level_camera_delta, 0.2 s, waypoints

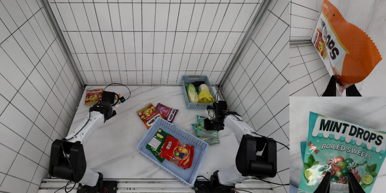R 397 828 449, -1 96 29, 100 1 0, 31. L -233 730 527, -24 73 64, 51 66 -55, 12. Camera 890, 0 76 65, 100 0 0

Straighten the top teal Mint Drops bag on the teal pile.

R496503483498500499499 L492503475490467499488
